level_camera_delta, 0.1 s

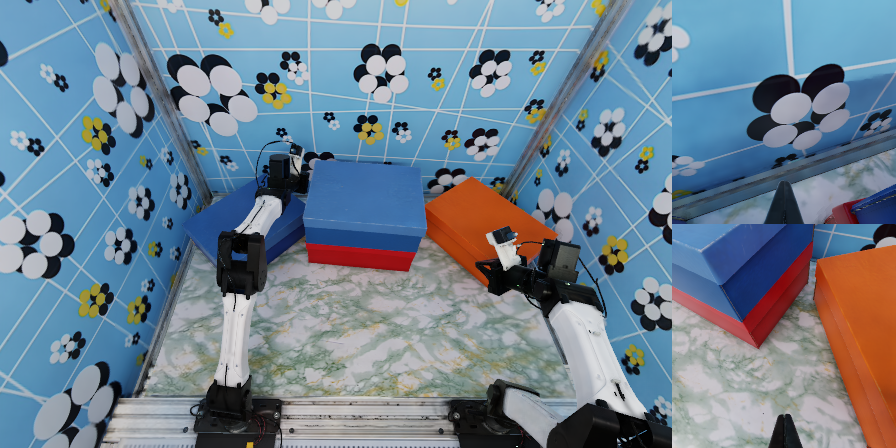R 368 679 420, -39 61 69, 89 7 44, 0. L -117 715 807, 28 41 87, 95 2 -31, 0. Camera 885, 0 77 63, 100 0 0

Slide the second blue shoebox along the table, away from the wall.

R510496508506503495500 L491519508491487499500
